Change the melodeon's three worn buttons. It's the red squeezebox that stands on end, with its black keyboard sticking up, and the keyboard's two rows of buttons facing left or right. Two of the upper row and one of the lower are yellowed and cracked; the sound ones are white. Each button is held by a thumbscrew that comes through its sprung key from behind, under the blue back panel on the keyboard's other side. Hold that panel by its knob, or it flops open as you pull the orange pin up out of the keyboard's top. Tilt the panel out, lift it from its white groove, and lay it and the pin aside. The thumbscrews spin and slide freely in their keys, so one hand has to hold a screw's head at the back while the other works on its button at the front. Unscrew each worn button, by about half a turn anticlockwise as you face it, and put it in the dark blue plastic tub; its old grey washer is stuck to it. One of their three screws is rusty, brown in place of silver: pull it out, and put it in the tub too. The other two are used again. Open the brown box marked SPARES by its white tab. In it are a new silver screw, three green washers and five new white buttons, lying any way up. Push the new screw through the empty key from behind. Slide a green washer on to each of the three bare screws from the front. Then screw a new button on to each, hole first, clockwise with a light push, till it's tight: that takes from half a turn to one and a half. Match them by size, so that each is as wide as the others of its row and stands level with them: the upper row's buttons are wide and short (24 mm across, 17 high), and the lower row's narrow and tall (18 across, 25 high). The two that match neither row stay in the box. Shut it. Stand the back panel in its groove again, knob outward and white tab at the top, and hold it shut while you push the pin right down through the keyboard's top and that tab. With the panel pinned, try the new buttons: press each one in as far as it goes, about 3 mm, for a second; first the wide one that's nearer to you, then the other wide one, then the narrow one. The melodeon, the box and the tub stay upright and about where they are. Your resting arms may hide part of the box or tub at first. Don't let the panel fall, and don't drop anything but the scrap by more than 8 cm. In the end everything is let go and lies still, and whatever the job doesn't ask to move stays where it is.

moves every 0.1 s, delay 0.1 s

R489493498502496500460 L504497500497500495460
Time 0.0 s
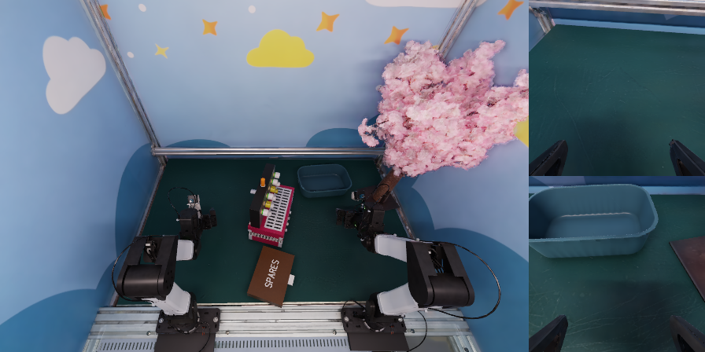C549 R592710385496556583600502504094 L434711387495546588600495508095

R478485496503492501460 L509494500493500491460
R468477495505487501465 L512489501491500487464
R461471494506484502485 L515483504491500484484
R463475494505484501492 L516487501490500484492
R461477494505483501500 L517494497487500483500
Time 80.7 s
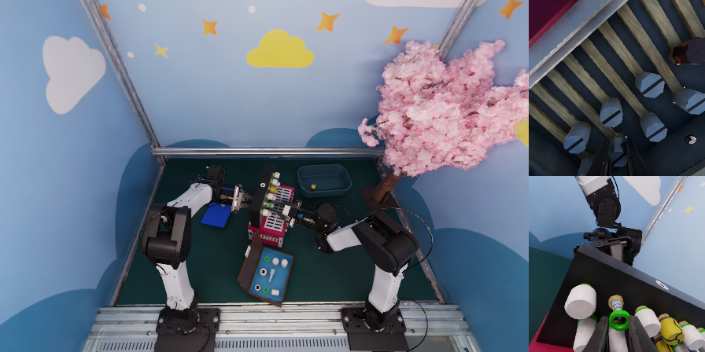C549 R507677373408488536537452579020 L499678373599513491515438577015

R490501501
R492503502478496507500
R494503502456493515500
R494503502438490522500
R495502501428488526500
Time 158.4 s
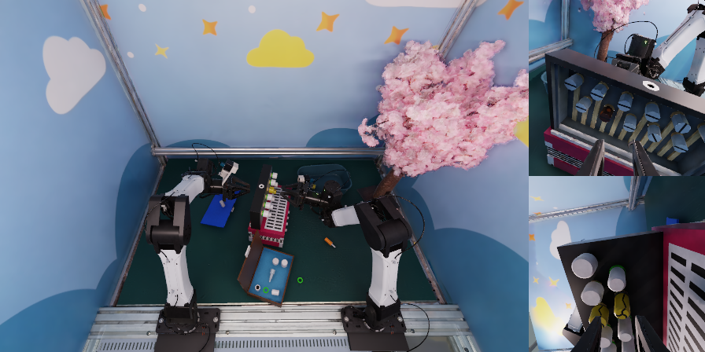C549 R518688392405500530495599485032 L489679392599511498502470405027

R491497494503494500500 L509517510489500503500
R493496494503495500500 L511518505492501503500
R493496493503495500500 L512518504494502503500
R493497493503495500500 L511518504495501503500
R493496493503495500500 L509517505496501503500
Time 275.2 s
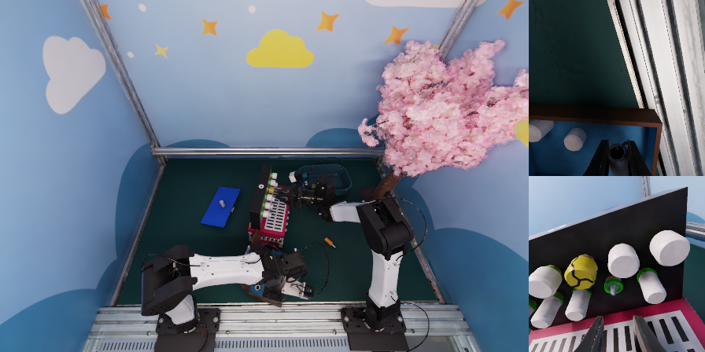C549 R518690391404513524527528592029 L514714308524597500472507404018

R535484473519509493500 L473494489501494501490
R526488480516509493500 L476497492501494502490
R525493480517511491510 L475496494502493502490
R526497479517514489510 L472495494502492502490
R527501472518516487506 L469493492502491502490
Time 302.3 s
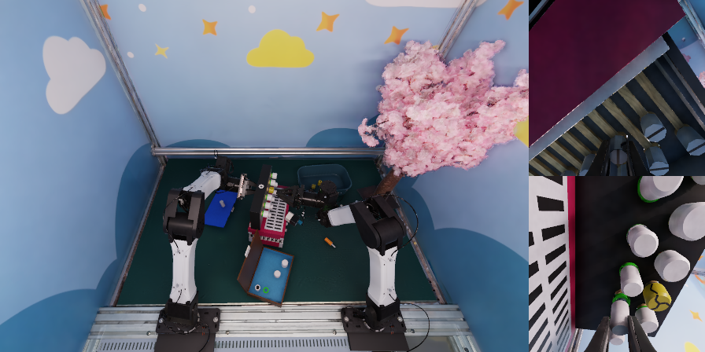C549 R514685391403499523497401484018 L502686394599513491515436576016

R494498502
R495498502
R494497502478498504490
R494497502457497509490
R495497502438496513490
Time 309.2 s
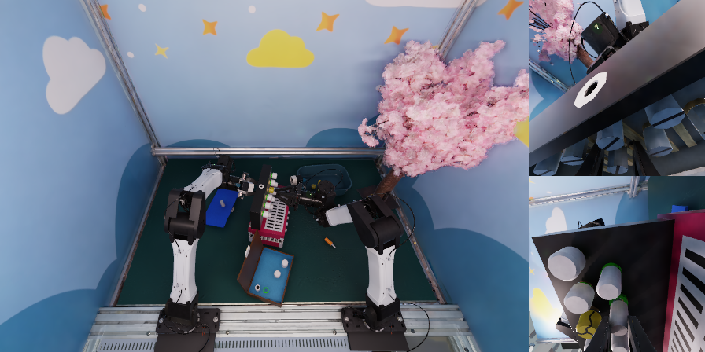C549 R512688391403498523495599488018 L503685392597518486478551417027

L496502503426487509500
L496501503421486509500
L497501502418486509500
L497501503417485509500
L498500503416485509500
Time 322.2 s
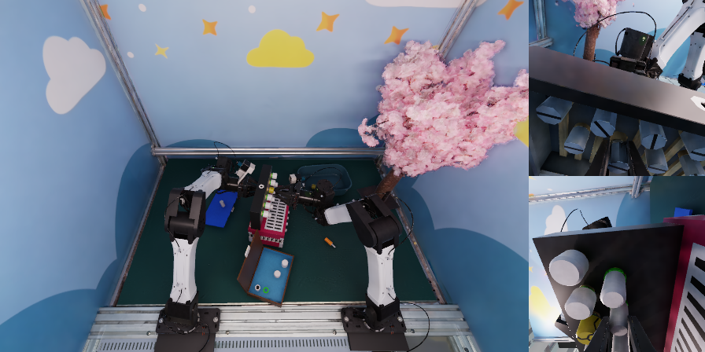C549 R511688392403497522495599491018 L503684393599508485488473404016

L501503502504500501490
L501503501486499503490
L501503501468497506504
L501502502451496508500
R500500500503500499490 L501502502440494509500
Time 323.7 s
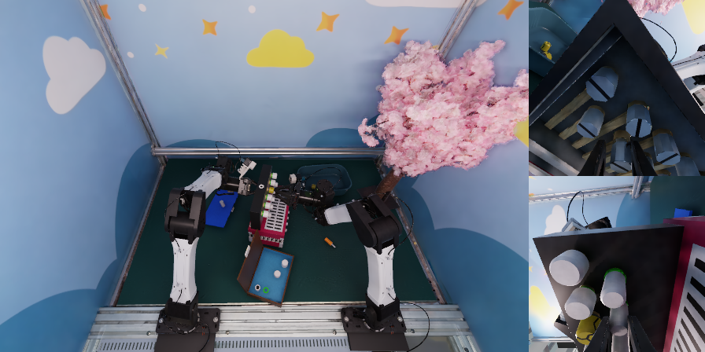C549 R511688392403497522496600492018 L503686394599511487499424435024

L496501500
L496501499477498501500
L496501499455495503500
L497500499437493506500
L498499499428492507500
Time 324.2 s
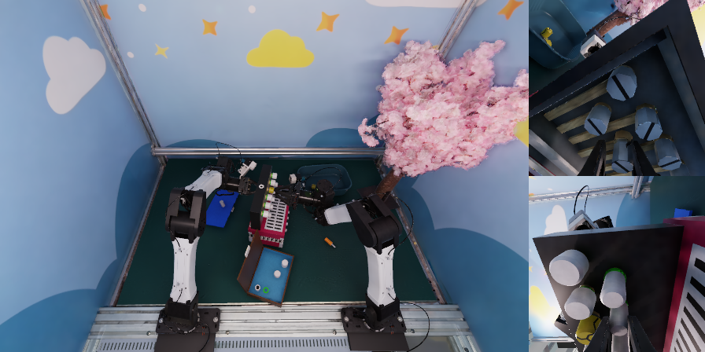C549 R511688392403497522496600492018 L503686394599510486503411455024

L498500499425492508500
L498500499423492508500
L497499499422492508500
L497499499421492509500
L497499499442494506500
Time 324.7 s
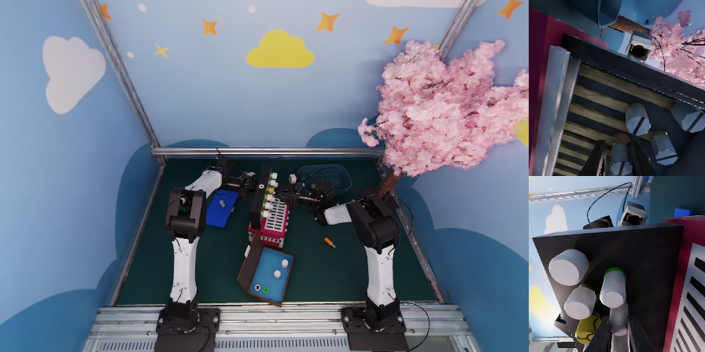C549 R511688392403498522496600492018 L503686394599510488514415551024

L498499499464496503500
L498500500481498501500
L498500499491499500500
L497500499495499499485
L497500499498499499485
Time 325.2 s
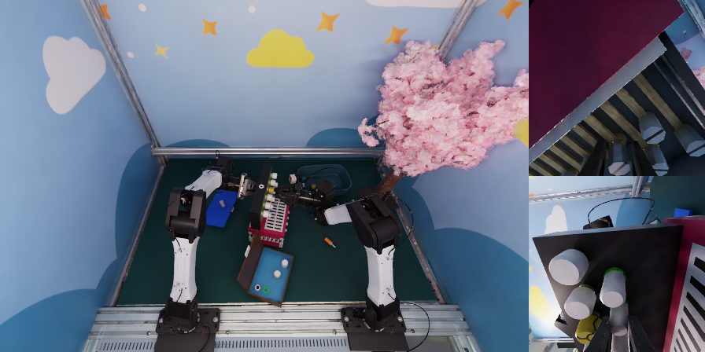C549 R511688392403498523496600492018 L503686394599510489515436575017

L498500499499500499493
L498499499501500500494
L499499499501500500494
L499499500501500500494
L500499499501500500504
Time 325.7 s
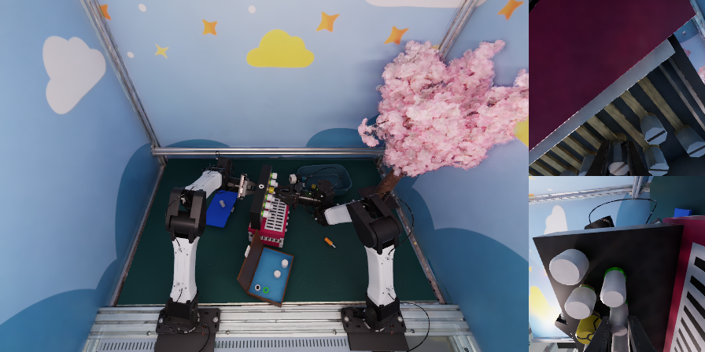C549 R511688392403498523496600491018 L503686394599508489514436576016

L502499499
L503500498
L504500498501501500500
L504499499
L503499499
L502499499
L502499500
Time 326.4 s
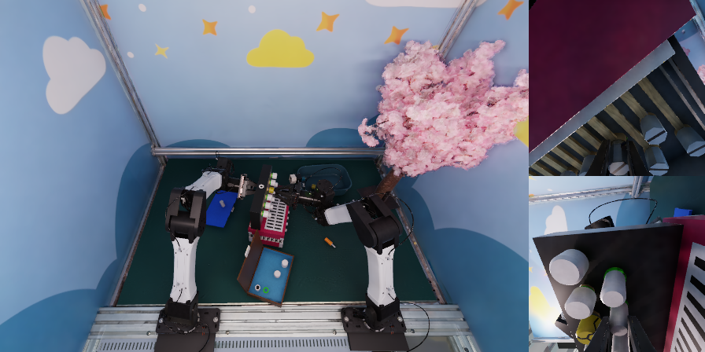C549 R511688392403498523496600491018 L503686394599507488514436576016

hold
L502499500
hold
hold
hold
hold
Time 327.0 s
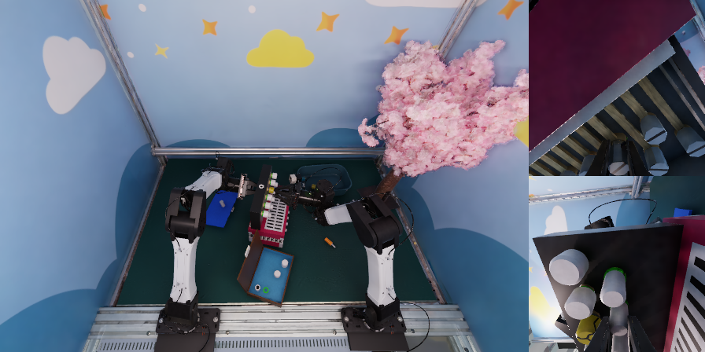C549 R511688392403498523496600491018 L503686394599508489514436576016

hold
hold
L502499500501500500514
L501499500501500500512
L501499500501500500508
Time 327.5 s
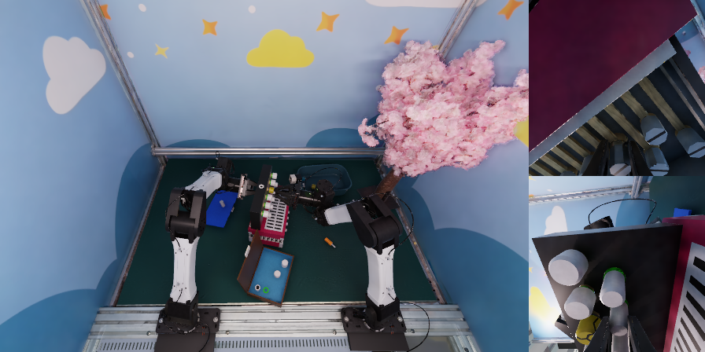C549 R511688392403498523496599491018 L503686394599509488514436576023

hold
hold
hold
L496499500
L494499501500499500500
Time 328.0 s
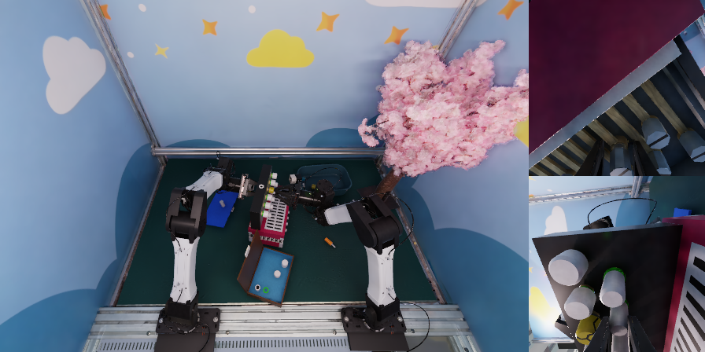C549 R511688392403498523496599491018 L503686394599509488515436576027

L492499501
L491499502500498500500
L492499502
L493500502
L493500501
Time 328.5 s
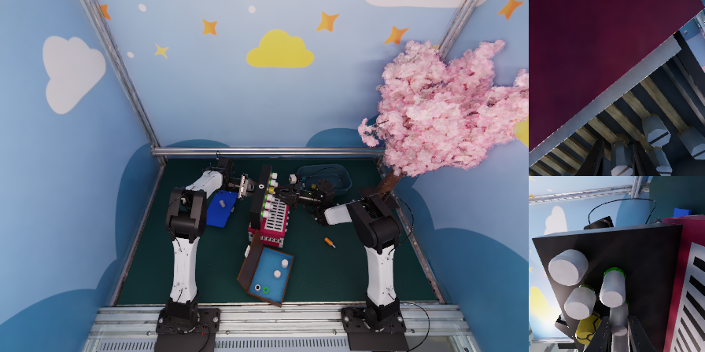C549 R511688392403498523496599491018 L503686393599509488515436575027

L494499501
L494497502499499500482
L494497502499499500482
L495498501499499500490
L495499499498499500494
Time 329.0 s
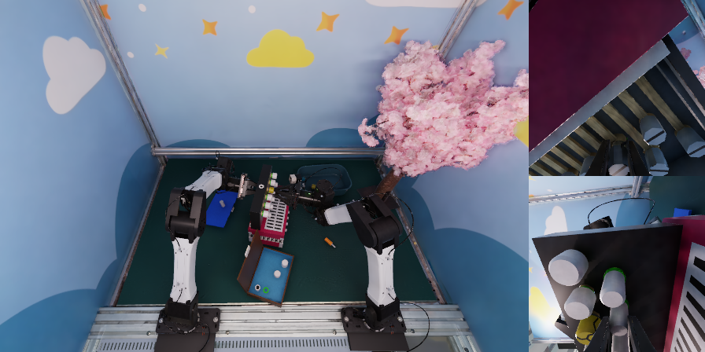C549 R511688392403498523496599491018 L503686394599509489514435574016

L495499499498499500494
L495499499498499500494
L498499499498500500504
L499499498
L501499498
L503499498498501500500
L503499498
L503499498
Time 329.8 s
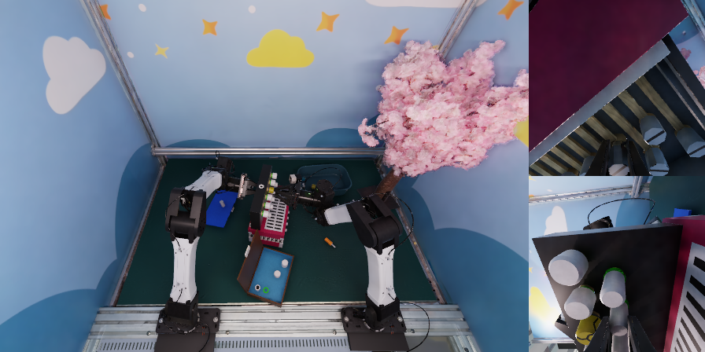C549 R511688392403498523496599491018 L503686394599509489515435575016

L503499498
L503499498
L503499498
L503499498
L502499498
L502499499
hold
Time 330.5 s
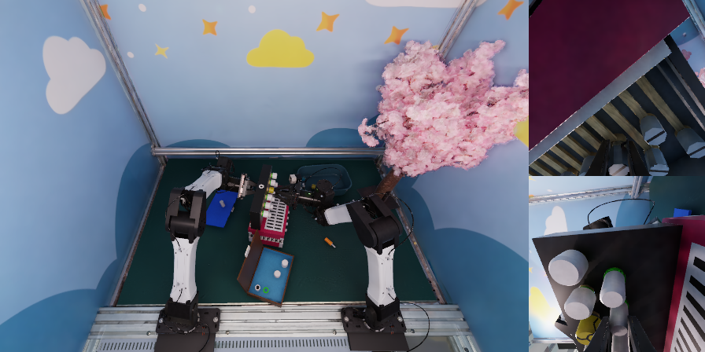C549 R511688392403498523496599491018 L503686394599510489515436575016

hold
hold
L500499499500501498514
L500499499500501498511
L500500500500500498507
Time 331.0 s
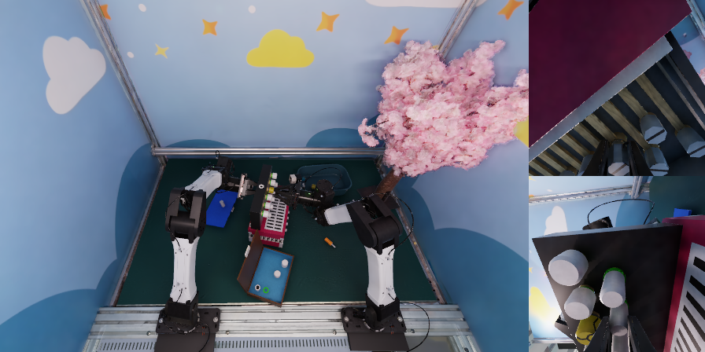C549 R511688392403498523496599491018 L503685393599509488515436576027

L500504501
L500506501
L500504501
L498502502
L496501501
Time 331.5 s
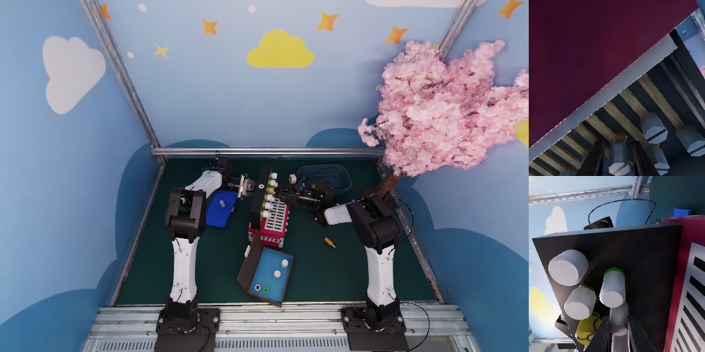C549 R511688392403498523496599491018 L503686394599508488514436576027

L495501501500499501500
L495500501500499501500
L494501503
L493501503500498500500
L493501504
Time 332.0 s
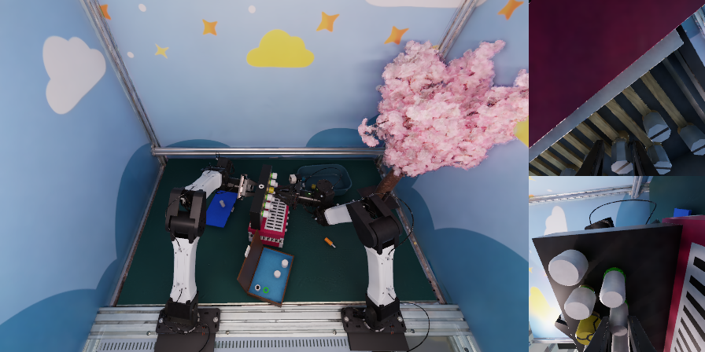C549 R511688392403498523496599491018 L502686393599508488514437576027

L495502503
L496500502
L496500501
L496500501
L497499501
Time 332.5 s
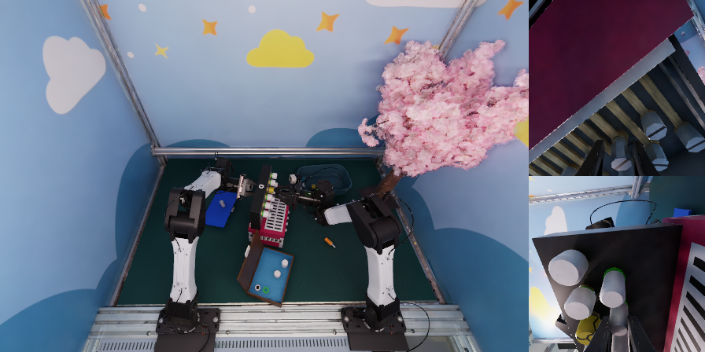C549 R511688392403498523496599491018 L502686394599508489514437576027

L498499500
hold
hold
L500497500
L500497500
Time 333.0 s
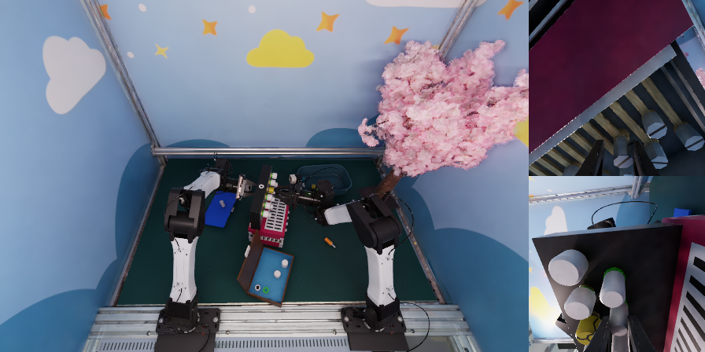C549 R511688392403498523496599491018 L501687394599508490513438577027

L500497500
L499495501503500500500
L499492501504500500500
L499492501504500500500
L499492501504500500500
L499493501504500500500
L500493501503500500500
L500493501503500500500
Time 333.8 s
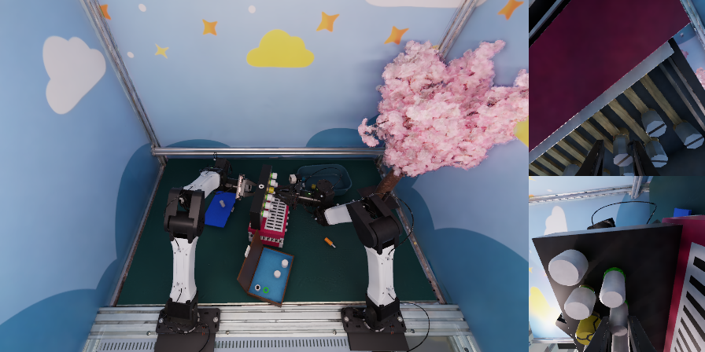C549 R511688392403498523496599491018 L501687394599508490513437576027

L500493501503500500500
L500494502
L500496502
hold
hold
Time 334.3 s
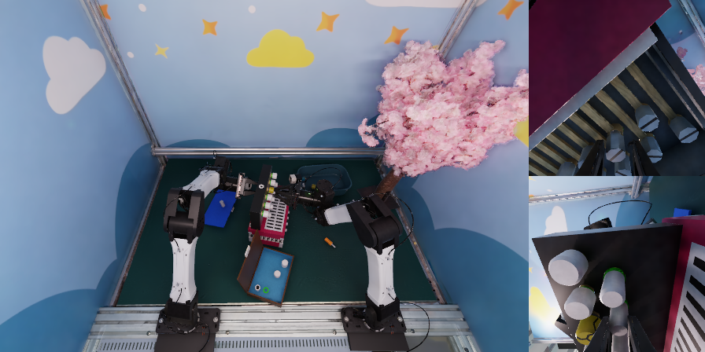C549 R511688392403498523496599491018 L501685394599508490513435575027

L500501500500500501483
L500501500500500501483
L500501500500500500490
L500500502501500500494
L500500502501500500494
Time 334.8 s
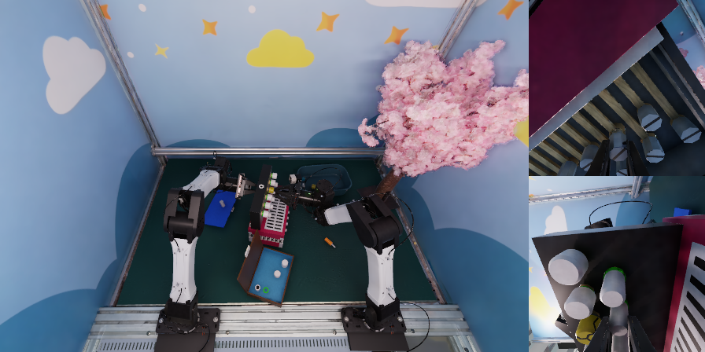C549 R511688392403498523496599491018 L501685394599509490514436575016

L500500501501500500494
L500500501501500499504
hold
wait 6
L501501500
L501503499500500499500
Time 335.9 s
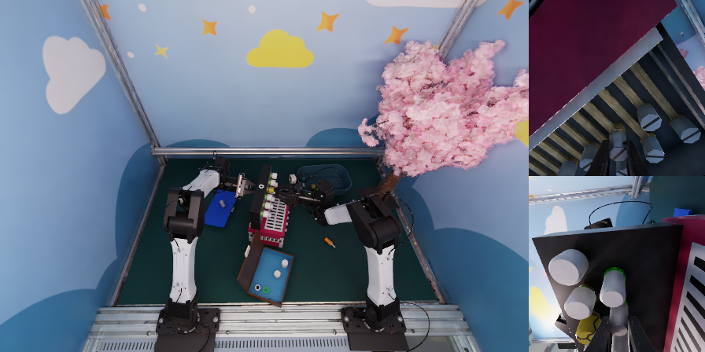C549 R511688392403498523496599491018 L501685394599509490514436576016

L502503499
L503503498500501501500
L504503498
L505503498
L505503498
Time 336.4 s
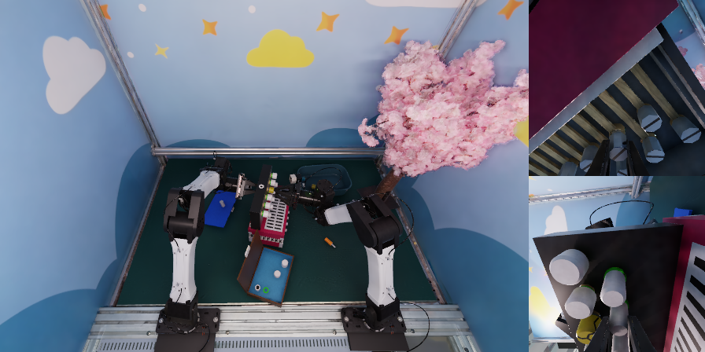C549 R511688392403498523496600491018 L501685394599508490513435575016

L505503498
L505503498
L505503498
L504503498
L503503499
L503503499
L503503499
L502503498
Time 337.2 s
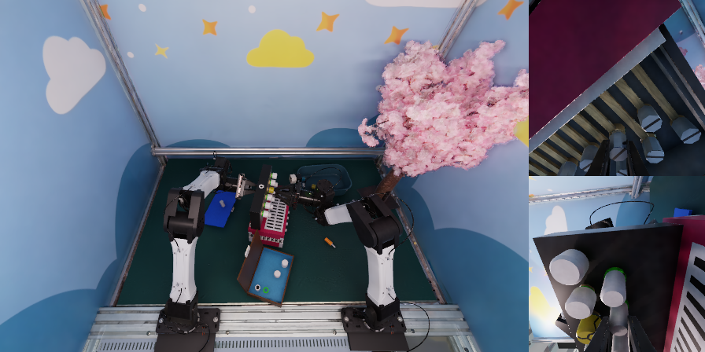C549 R511688392403498523496600491018 L501685394599508490513436576016

L503503497
L504503497
L504503497
L505503497516502500500
L505504496532503498500
L506504496546505496500
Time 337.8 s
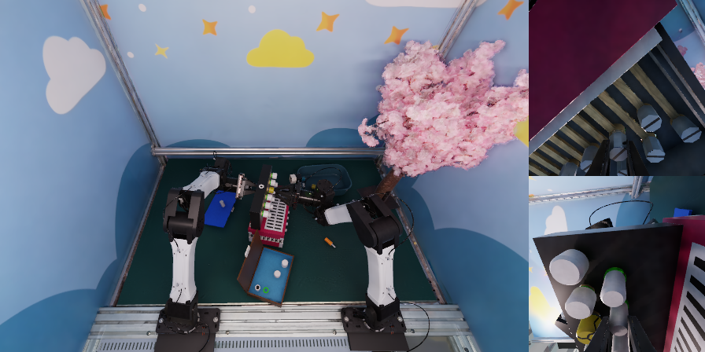C549 R511688392403498523496600491018 L501685394599507490512429569016

L506505496553505496500
L507505496557506495500
L507506496560506495500
L507506497563506495500
L507506497562505495500
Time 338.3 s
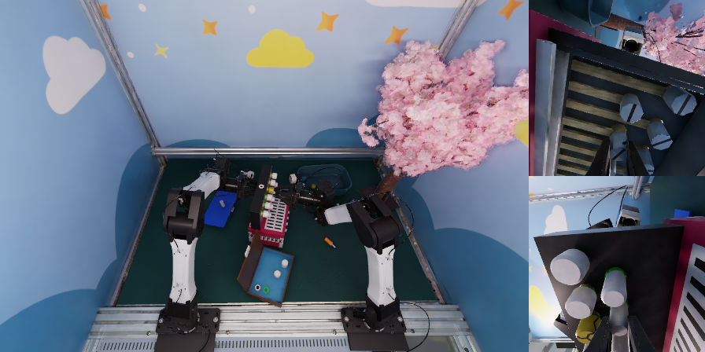C549 R511688392403498523496600492018 L501685393599506488507401515016

L508507497563505495500
L508507498563505495500
L508507498562505496500
L509507498562505496500
L509508498563505496500
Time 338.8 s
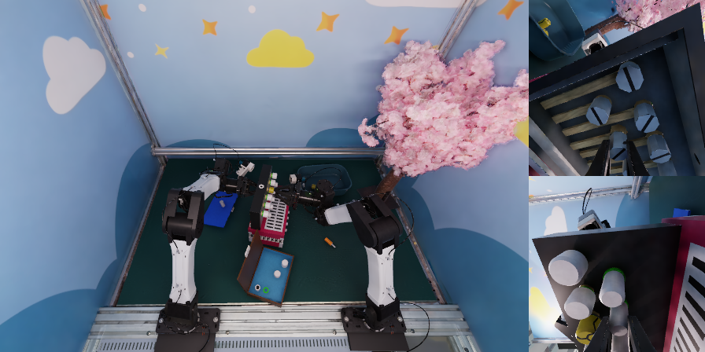C549 R511688392403498523496599491018 L501685393599505487498411455016

L509508499564505496500
L510508499566505496500
L511508499567505496500
L511508500567505496500
L511508500567505496500
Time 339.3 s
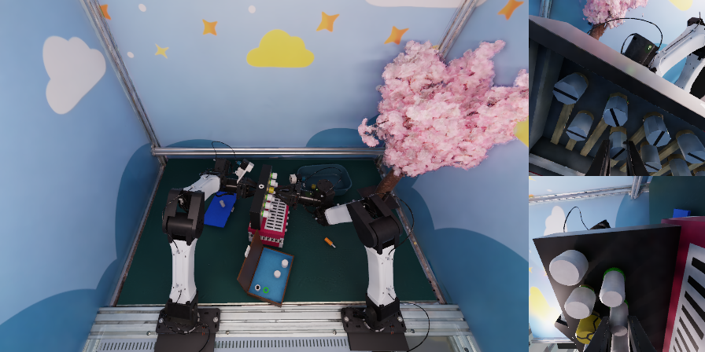C549 R511688392403498523496600491018 L502685393599505486489457410016

L512508500567505496500
L512507500568505496500
L513507500568505496500
L500500500500500500500
L500500500500500500500
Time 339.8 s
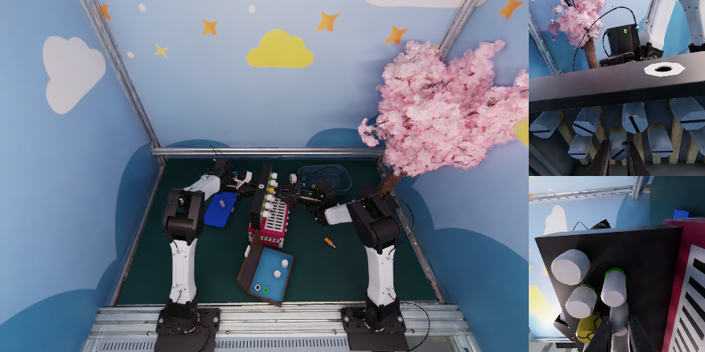C549 R511688392403498523496600493018 L502685393599506486485519403016

L501500500495500501500
L502500499
L503500499
L503500499506501499490
L503500499513501499490
L502500499519502498504
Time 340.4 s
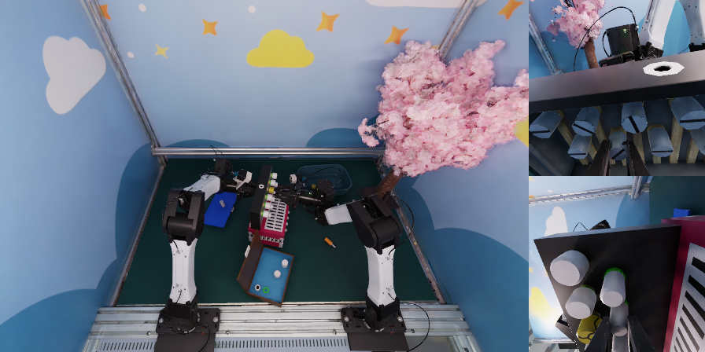C549 R511688392403498523496599491018 L502685393599506486485518403016

L503500499524502497500
L503500499521502498500
L503500499515502498500
L502500499512501499500
L503500499509501499500
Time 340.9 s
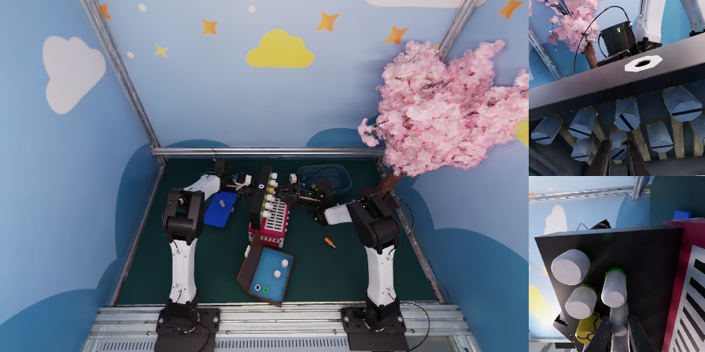C549 R511688392403498523496600493018 L502685393599507486485532406016

L503500499508501499500
L503500499508501499500
L502500500508501499500
L502500500507501499500
L501500500505501499500
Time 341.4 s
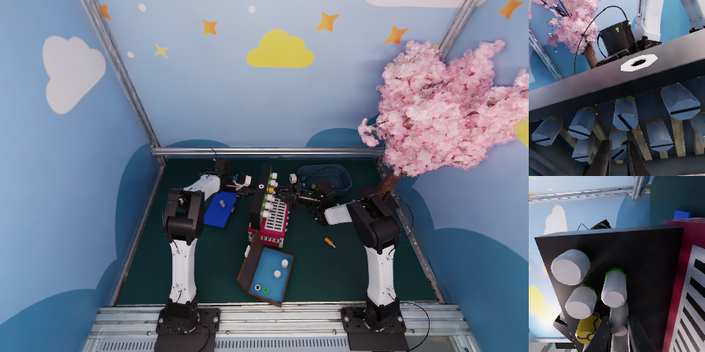C549 R511688392403498523496600493018 L502685393599507486485535408016

L501500500503501499490
hold
L501500500499500500504
hold
hold
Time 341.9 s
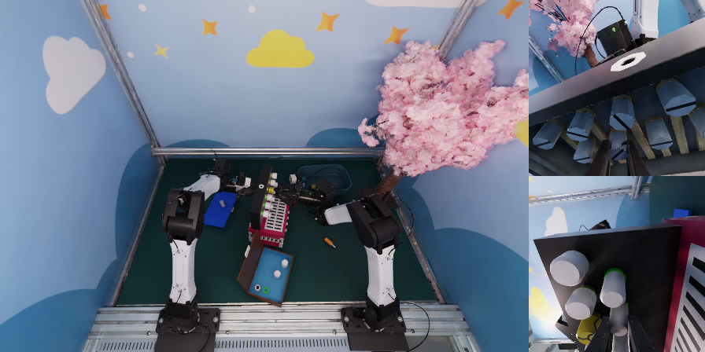C549 R511688392403498523495599490018 L502685393599507486484540410016

L501500500497500500490
R500500500502500500514 L501500500498500500514
R500500500502500499514 L501500500498500500513
R500500500503500499512 L501500499498500500510
R505500504503501499500 L499502498494500501500
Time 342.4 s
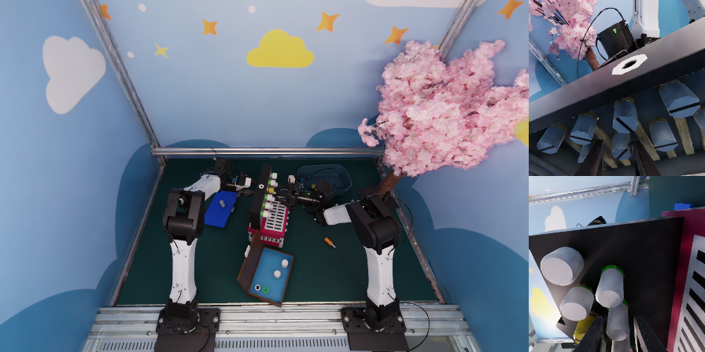C549 R509688390402498521495599488030 L502685394599507486484545412028

R508499507504502500500 L498504497492499502500
R507499507504503500500 L498504497492499502500
R511498506504502500500 L494503498493498502500
R512498503503502500500 L489503499493497501500
R519498498 L481502500495495501500
